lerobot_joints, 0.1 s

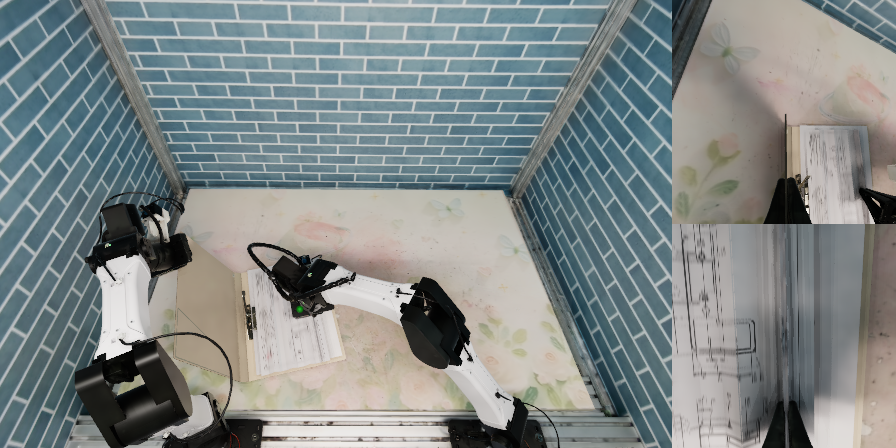R joints 58 135 111 -54 13 44, 299 109 29, 31 7 -95, 22 -97 0, 2. L joints 26 81 72 -49 24 0, 343 391 204, 61 -15 -78, 21 -92 34, 3. Camera -130 55 896, 63 -1 -78, 0 -100 1
{"right_j1.pos": 58.4, "right_j2.pos": 134.8, "right_j3.pos": 111.5, "right_j4.pos": -53.6, "right_j5.pos": 13.4, "right_j6.pos": 43.7, "right_grip.pos": 2, "left_j1.pos": 25.9, "left_j2.pos": 80.5, "left_j3.pos": 71.5, "left_j4.pos": -49.4, "left_j5.pos": 23.9, "left_j6.pos": -0.4, "left_grip.pos": 3}

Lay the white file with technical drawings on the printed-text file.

{"right_j1.pos": 56.6, "right_j2.pos": 132.0, "right_j3.pos": 107.5, "right_j4.pos": -52.7, "right_j5.pos": 12.5, "right_j6.pos": 42.0, "right_grip.pos": 0, "left_j1.pos": 26.0, "left_j2.pos": 80.6, "left_j3.pos": 71.7, "left_j4.pos": -49.1, "left_j5.pos": 23.4, "left_j6.pos": -1.2, "left_grip.pos": 0}
